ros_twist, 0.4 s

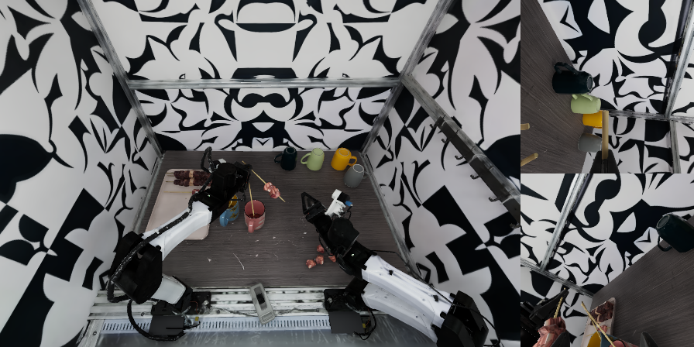R 280 -141 252, 94 34 -4, 17 -55 -82, 52. L 414 66 264, 86 -43 -29, 21 -22 95, 3. Camera -128 41 909, 62 -2 -78, -2 -100 1

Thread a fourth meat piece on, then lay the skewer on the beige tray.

right_twist: {linear: {x: 0.068, y: -0.028, z: -0.097}, angular: {x: -0.36, y: 0.30, z: 0.10}}
right_gripper: {position: 0.052}
left_twist: {linear: {x: 0.006, y: 0.140, z: -0.041}, angular: {x: 0.06, y: 0.11, z: 0.13}}
left_gripper: {position: 0.000}
